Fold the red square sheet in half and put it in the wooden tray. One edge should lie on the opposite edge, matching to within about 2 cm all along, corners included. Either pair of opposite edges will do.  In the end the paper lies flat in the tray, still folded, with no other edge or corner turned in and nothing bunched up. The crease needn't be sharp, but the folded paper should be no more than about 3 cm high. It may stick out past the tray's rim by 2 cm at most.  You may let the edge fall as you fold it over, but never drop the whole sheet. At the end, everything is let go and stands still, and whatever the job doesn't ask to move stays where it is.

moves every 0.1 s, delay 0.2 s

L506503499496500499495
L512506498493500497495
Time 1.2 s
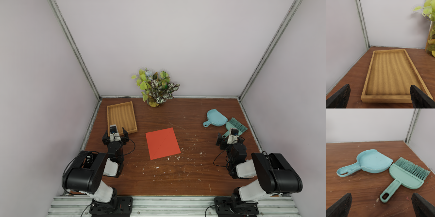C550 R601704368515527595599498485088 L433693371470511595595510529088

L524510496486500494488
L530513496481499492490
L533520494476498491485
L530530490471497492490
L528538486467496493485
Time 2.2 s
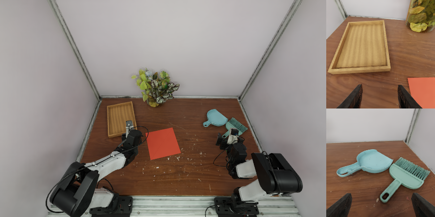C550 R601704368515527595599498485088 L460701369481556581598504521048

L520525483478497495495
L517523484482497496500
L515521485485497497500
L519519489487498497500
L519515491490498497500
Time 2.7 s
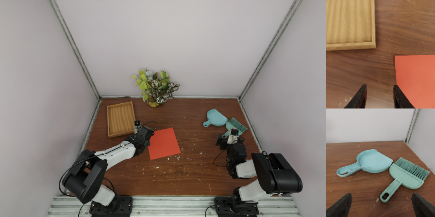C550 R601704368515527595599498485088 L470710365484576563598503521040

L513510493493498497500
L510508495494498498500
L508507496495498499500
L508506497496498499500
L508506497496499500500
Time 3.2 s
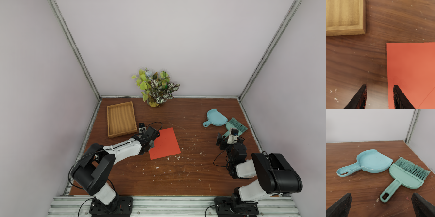C550 R601704368515527595599498485088 L476715363487582556598502521040

L507506497496499500500
L507506498497499500500
L506505498497499500500
L504503498
L502501499
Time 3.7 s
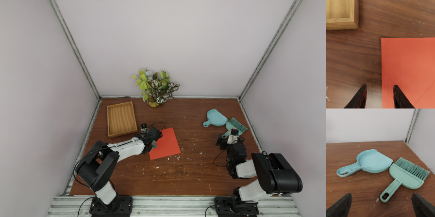C550 R601704368515527595599498485088 L479717362488584553598501521040

hold
hold
hold
L500503499
L501506500498498501500
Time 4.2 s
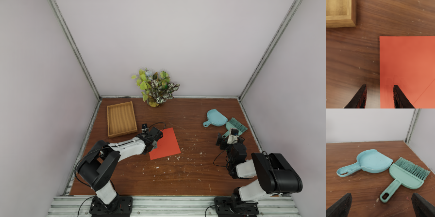C550 R601704368515527595599498485088 L480717362488584553598501521040

L501508500
L501508500
L501508500499498501500
L502507501
L502507502
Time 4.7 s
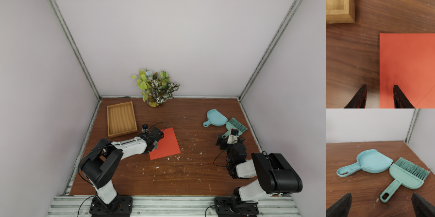C550 R601704368515527595599498485088 L480720361486585550597502522040

L501506503
L501506503
L500508503
L499509501
L498511500
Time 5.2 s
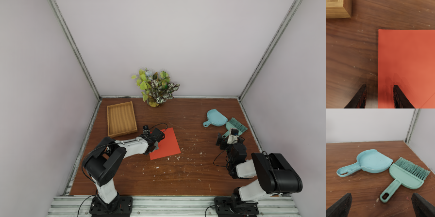C550 R601704368515527595599498485088 L481723362486586550597502523040

L497512498
L496513497
L496514497
L496515497
L495517496
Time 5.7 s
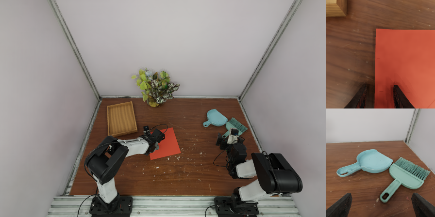C550 R601704368515527595599498485088 L482725363487585551597501523040

L500500500500500500500
L500500500500500500500
hold
hold
L499501499499500500461
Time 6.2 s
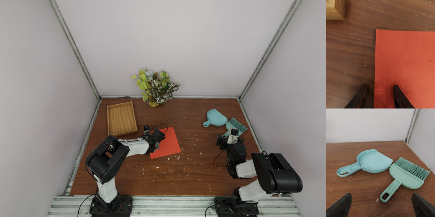C550 R601704368515527595599498485088 L482725364487584553597500524040

L499501499499500500461
L498502497499500501482
L498502497499500501493
L498502498499500501493
L498501498499500501493
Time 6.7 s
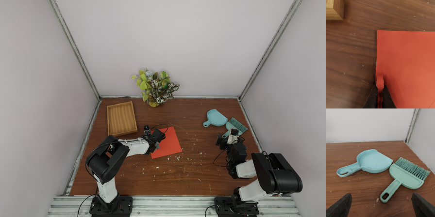C550 R601704368515527595599498485088 L483725364488584553597499523008

L498501498
L498501498
L498501499
L498501499
L499496499
L500491499
L500482500
L500473501
L501469502
L504466506503500498493
L504474506504500497493
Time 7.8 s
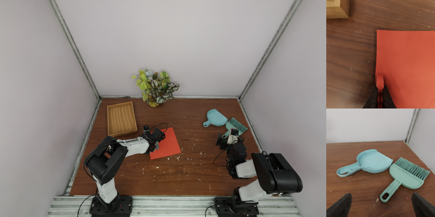C550 R601704368515527595599498485088 L481722362485585550597503523008

L504483505503500498493
L503488504503500498493
L504489505503500498493
L505488507504500497493
L506488508504500497493
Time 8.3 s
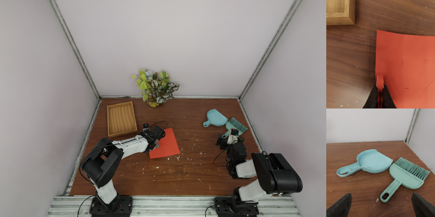C550 R601704368515527595599498485088 L481718362485586549597504523008

L505488508504500497493
L505491506504500497493
L503495504503500498493
L502499502
hold
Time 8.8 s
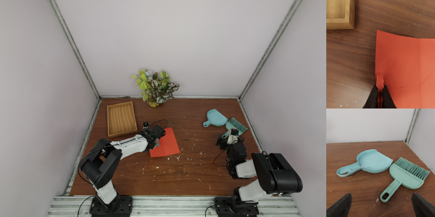C550 R601704368515527595599498485088 L482715364487584552597500523008

hold
hold
L499502499
L498502499
L498502498
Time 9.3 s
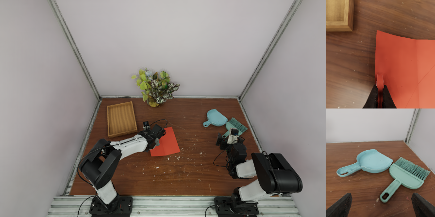C550 R601704368515527595599498485088 L483715364488584553597499523008

L498502498
L498502498
L498502498
L499502499
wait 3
L498489501
L497479502499500501493
L493458504498500502493
L492438508
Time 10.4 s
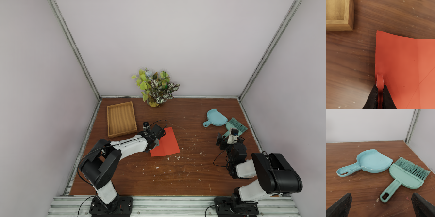C550 R601704368515527595599498485088 L482715363487584552597500523008

L485428511
L477429509497501502493
L470437508494501504493
L467442508493502504493
L462447511493503503493
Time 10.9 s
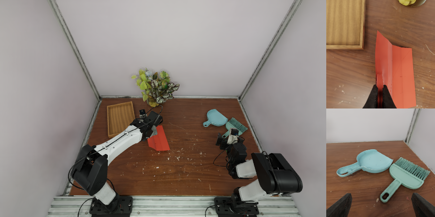C550 R601704368515527595599498485088 L478687371487582556597498526008

L459451514493503503493
L459466515493504503493
L463482516493505503493
L467496516492505502493
L480502512493506501493
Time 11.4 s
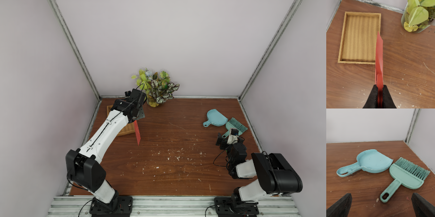C550 R601704368515527595599498485088 L461666380484582555596499529008

L480501516496505500493
L477500519497505499493
L469500525498504499493
L475500522499504499493
L477501522499504499493
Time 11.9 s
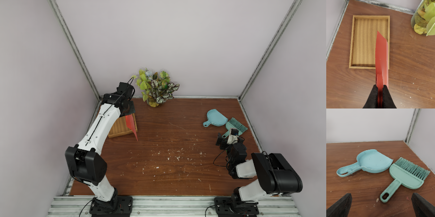C550 R601704368515527595599498485088 L449666386483585551596502528008

L476499525500505499493
L470498530501504499493
L475500524500504499493
L476500523500504499493
L475500525500504499493
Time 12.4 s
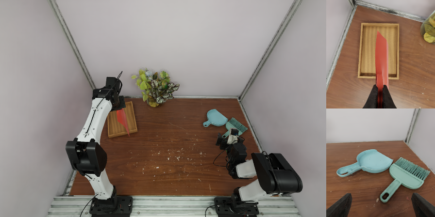C550 R601704368515527595599498485088 L436667394483585550596503529008

L468499528500504499493
L474502522500503499493
L474504521499504498493
L474505522499504498493
L471503525500504498493
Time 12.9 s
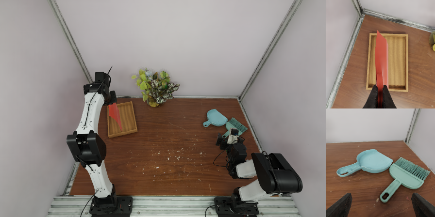C550 R601704368515527595599498485088 L424666402483585550596503528008

L473513521499503498493
L480520517498504498493
L496530513498504498493
L508535512500504499493
L518539513502503499493
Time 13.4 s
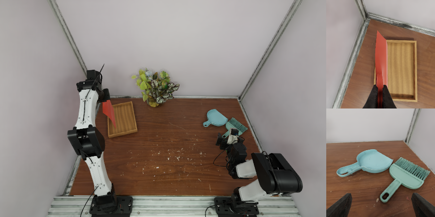C550 R601704368515527595599498485088 L414671409483586549596503528008

L523533514504502499493
L522510518509502500493
L521503520511501500493
L519505518510499500493
L517508515508499500493
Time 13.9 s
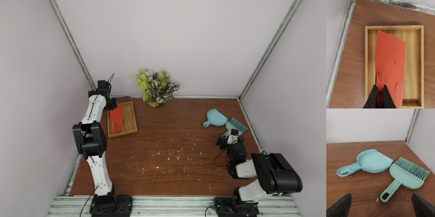C550 R601704368515527595599498485088 L422690410486589544597503524008

L516516514507498500493
L516522514507498500493
L513520513506499499493
L504523511506499499493
L494528510506499499493
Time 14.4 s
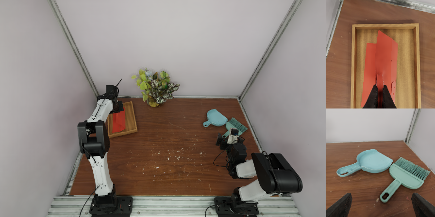C550 R601704368515527595599498485088 L429700411486588546597503524008

L493524508504499499493
L485524506504499499493
L480521507505499499493
L480525504503500499493
L483525503
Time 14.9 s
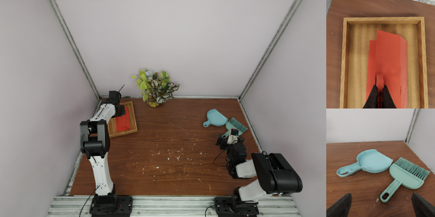C550 R601704368515527595599498485088 L427709412485586549597502526008

L489521506503502499493
L493522505502503499493
L494520504501503499493
L494518504
L495515504
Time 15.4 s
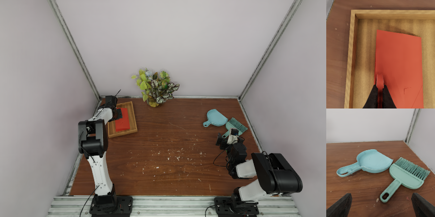C550 R601704368515527595599498485088 L422715411484585549596503527008

L496515504
L497516503
L496517503
L496518502
L497515502
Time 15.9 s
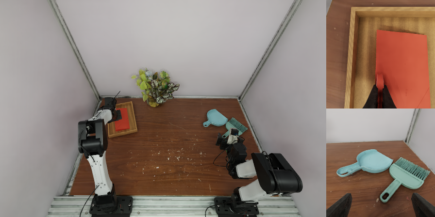C550 R601704368515527595599498485088 L420718411484585550596503526008

L498512502
L500510503
L500509503
L500509503
L500508502
